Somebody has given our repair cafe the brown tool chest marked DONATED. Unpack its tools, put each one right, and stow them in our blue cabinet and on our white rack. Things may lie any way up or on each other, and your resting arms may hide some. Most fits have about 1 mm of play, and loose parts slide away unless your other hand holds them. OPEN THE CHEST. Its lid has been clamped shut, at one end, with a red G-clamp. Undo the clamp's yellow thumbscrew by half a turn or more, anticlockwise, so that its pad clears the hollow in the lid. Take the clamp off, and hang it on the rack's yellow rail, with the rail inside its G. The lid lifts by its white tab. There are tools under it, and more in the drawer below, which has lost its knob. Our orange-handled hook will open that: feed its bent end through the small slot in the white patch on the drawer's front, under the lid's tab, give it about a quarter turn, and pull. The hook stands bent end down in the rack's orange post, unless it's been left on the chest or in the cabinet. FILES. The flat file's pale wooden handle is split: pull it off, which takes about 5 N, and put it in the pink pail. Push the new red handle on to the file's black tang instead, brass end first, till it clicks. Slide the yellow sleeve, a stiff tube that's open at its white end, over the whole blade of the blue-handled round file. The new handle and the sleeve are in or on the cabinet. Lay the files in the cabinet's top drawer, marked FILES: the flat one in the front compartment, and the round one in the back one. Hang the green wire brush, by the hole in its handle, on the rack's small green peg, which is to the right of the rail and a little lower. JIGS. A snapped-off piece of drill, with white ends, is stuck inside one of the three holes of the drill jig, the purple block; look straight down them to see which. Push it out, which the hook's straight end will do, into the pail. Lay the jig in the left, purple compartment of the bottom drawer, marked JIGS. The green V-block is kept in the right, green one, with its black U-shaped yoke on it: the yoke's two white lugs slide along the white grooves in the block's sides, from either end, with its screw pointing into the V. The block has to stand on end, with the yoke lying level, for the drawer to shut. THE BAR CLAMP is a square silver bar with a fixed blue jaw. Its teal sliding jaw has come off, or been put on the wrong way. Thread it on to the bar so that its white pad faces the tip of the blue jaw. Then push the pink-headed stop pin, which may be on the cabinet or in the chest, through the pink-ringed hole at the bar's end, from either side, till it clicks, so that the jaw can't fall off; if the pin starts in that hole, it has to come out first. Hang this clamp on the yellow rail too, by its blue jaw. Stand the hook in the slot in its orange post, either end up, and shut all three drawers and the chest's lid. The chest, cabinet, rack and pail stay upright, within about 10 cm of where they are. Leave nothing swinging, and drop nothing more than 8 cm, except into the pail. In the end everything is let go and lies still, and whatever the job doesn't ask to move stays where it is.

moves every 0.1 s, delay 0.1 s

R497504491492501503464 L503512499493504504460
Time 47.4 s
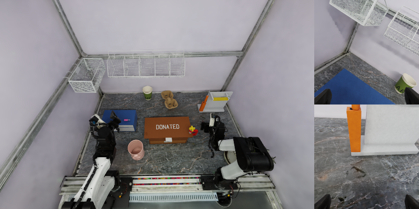C551 R593703378508544589600495494093 L420658359466506594585460534093

R495508481484502506464 L507525499487507508460
R489496475479503511480 L509535497481510511476
R484482475478504515500 L509542496478511513500
R481473477479505517500 L507541495479511512500
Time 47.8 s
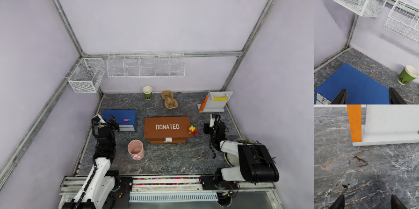C551 R591702373506555583600500492057 L421663358470513594589467533052

R480475475478506517500 L507538494480511511500
R482486473477506516500 L506532495483510510500
R480486472476507516500 L506531495484511509500
R478482473477508517500 L506533495483511509500
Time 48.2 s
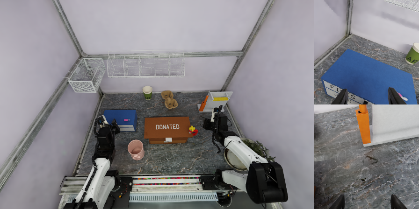C551 R586691370501564577598513488057 L422672357476526593593480530051

R481482477482507514500 L505529495486510507500
R482484478482508513500 L507532495485511507500
R482489476480509513500 L507533494484512508500
R479488477479510513500 L507538494482514508500
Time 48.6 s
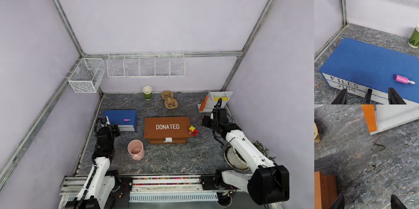C551 R579683365495577563594525477057 L423680356483538591597490523051

R477488479479510512500 L507540493481515507500
R477491479479511510500 L506540494482515506500
R477493479479511509500 L507538494483516505500
R478494478478512508500 L506537496484515504500
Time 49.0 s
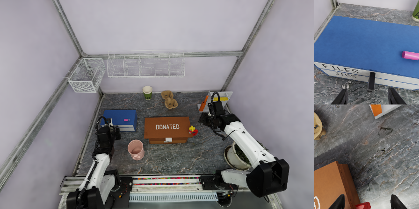C551 R571678362490586550589530465057 L424692355491555583599499512051

R479495477477513507500 L505535497486515503500
R479496475476514505500 L504528505491511502500
R479498472475514503500 L502521513496508501500
R480499471475514501500 L502512518501505501500
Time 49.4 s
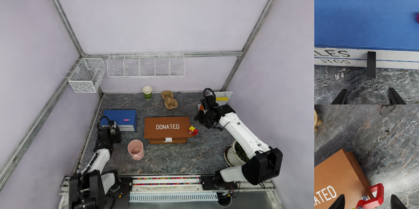C551 R563676358488593533582528450057 L425705353499569573600501501051

R483499472477514499500 L500504520504503502500
R489499475481512498500 L500496519506502502500
R492498477484510498500 L499494517506502502500
R494497480487508497500 L500495515505502502500
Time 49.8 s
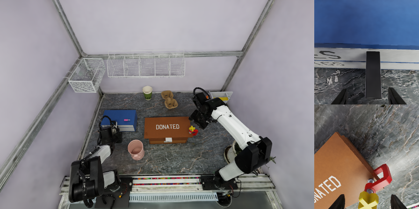C551 R556676354490598517576518437057 L425710355500570571600500500051

R493496484488506497500 L500496514504502501500
R494497486490505497500 L500496512503502501500
R495497487491504497500 L500494511503502501500
R495497488492503497500 L501493509503502501500
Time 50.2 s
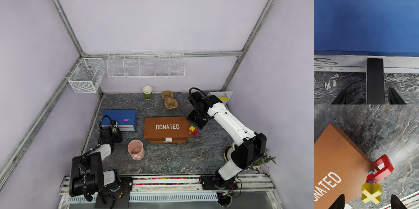C551 R553675352492599510572513432057 L425712357500570571600500500051

R494496490493502498500 L501493508503502501500
R495496492494501498500 L501494507503502501500
R498497491495501498500 L501494507503502501500
R501497491496500497500 L501494507502502501500
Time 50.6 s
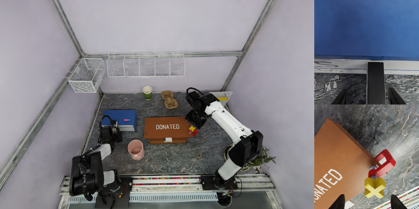C551 R551675351492599506571510430057 L425711357500570572600500500051

R502498491496500497500 L502495506502502501500
R502498493496500498500 L501495506502502501500
R502498493497500498500 L502496505
R502498494497500498500 L501496504
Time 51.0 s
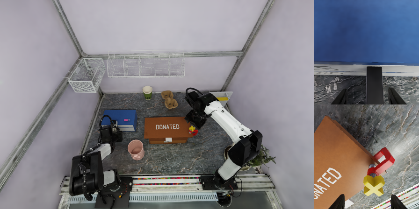C551 R550675350493600505571509430057 L425711358500569572600501499051

R502499495 L501497503
R501499498 L501499502
hold
hold
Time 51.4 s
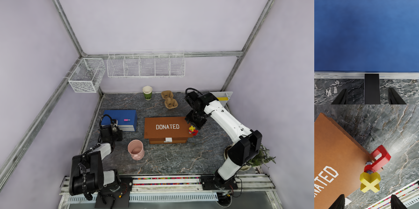C551 R551674349494600502571506430057 L425710359500568573600501498051

hold
hold
hold
R500506502 L500500500500500500460
R500511503 L500500500500500500460
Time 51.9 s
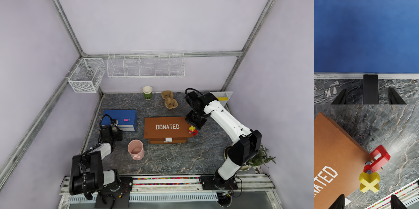C551 R551674349494600502571506430057 L425710359501568573600501498041

R500513503 L500500500500500500476
R501515502
R501514502500499499500
R501513501
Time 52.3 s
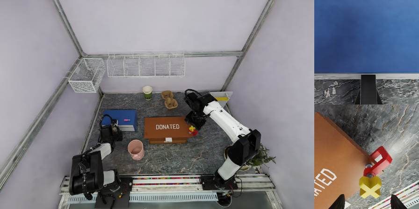C551 R551677349494600502571505430057 L425710359501568573600501497009

R502510501
R502511500499500499500
R502511500
R503511500
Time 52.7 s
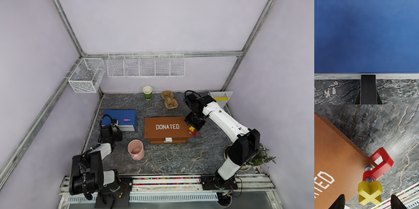C551 R551679349495600501571505430057 L425710359501568573600501497009

R503510499
R502507500
R502505500
R502505500
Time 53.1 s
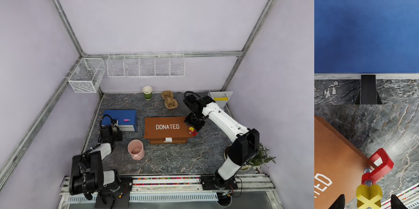C551 R551680349495600500571504430057 L425710359501568573600501497009

R502505500
R502503500
R502500501
R502499501
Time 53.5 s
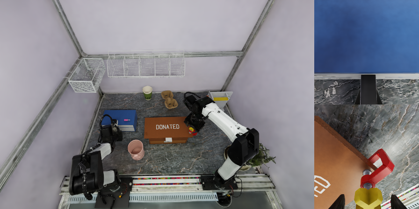C551 R551682349495600500571503429057 L425710359501568573600501497009

R502499500
hold
hold
R501498500
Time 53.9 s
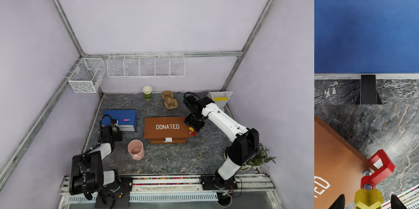C551 R551682349495600500571503430057 L425710359501568573600501497009

R500498500
R500498500
hold
R500498500
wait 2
R500499500499500500460
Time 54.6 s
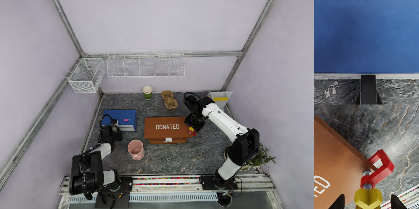C551 R551682349495600500571504430057 L425710359501568573600501497009

R500499500499500500460
R500499500499500500463
R500499500499500500472
R500499500499500500472
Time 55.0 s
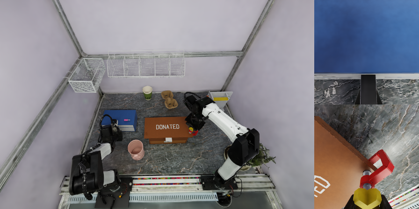C551 R551682349495600500571504430029 L425710359501568573600501497009

R500499500499500500472
hold
hold
hold
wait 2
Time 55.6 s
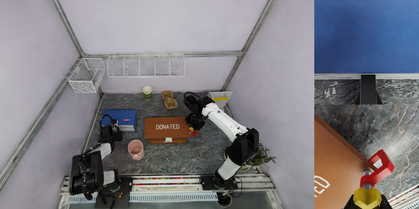C551 R551682349496600500571503430029 L425710359501568573600501497009

R500500500501477500490
R500500500501453499490
R500500500501434499490
R500500499501424499490
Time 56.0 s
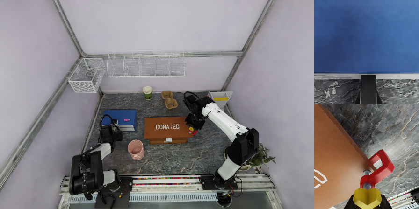C551 R551682349496600499586503449029 L425710359501568573600501497009

R500500499501420499490
R500500499501417499490
R500500499501416499490
R500500499501415499490
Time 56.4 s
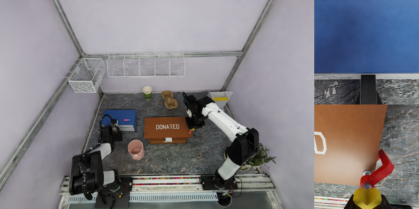C551 R552682348497600496598503521029 L425710359501568573600501497009

R500500500501415499490
R499500500501415499490
R499500500501415499490
R499500500501415499490
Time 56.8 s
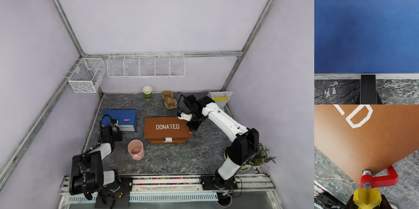C551 R553681348501600496552503585029 L425710359501568573600501497009

R499501500501415499490
R499501500501414499490
R499501500501414499490
R499502500501414499490
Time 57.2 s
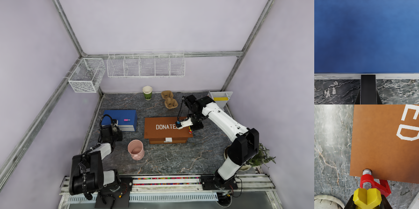C551 R553681349504600498474503597029 L425710359501568573600501497009

R498502500501438500490
R497502500500461501490
R496502500500480501490
R496502500500490501490
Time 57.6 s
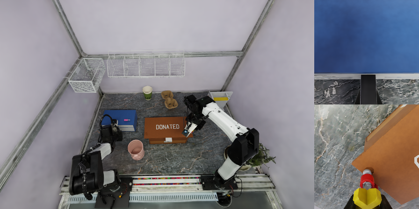C551 R554681350506600501426504567029 L425710359501568573600501497009

R496502500500495502490
R496502500500497502490
R496502500
R496502500
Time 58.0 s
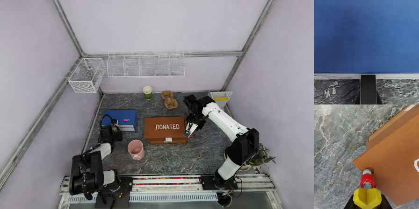C551 R554681350506600501421504562029 L425710359501568573600501497009

R497502500
R497502500
R498502499
R499502498
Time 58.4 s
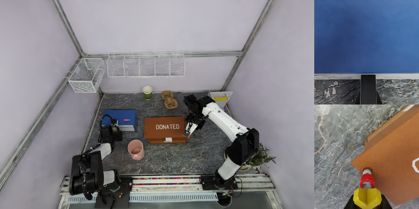C551 R553681350505600502421503561029 L425710359501568573600501497009

R500502498
R500502498
R501502498
R501502498
R501502498
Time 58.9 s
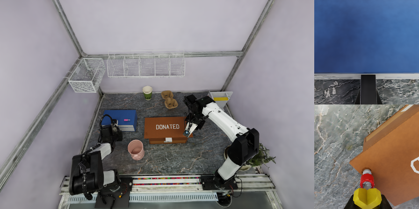C551 R553681351504600502421502561029 L425710359501568573600501497009

R500502498
R500502498
R501502498
R501502498
R500502498
R500502498
R500501498
R501501498499500499540
R501501498499500499540
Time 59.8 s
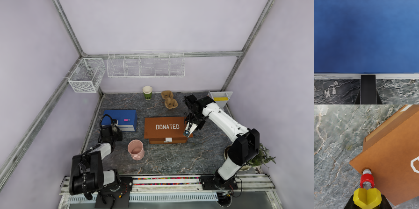C551 R553681351504600502421501562032 L425710359501568573600501497009

R501501499499500499540
R501499501500500499518
R501498502501500499513
R501498502501500499505
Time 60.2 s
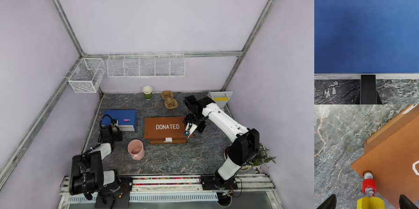C551 R553682350503600501422502562079 L425710359501568573600501497009

R501498502
R501498502
R501498502
R501498502501522499500
R501499502500545500500
R500499502500563500500
